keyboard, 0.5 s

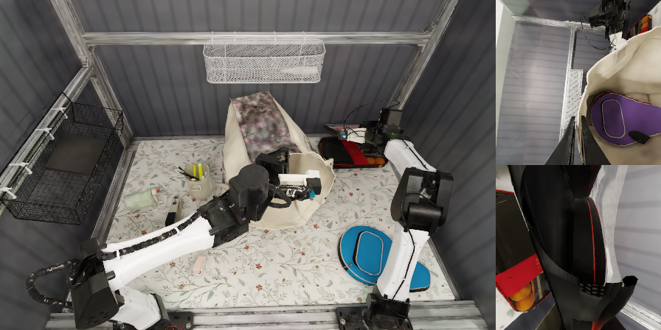R 434 698 754, -4 56 83, -1 -83 56, 23. L 90 481 444, 47 0 88, 11 99 -5, 7. Camera 865, 0 77 64, 100 0 0

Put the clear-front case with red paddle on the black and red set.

R> d1 f19 w1 x23 L> x7
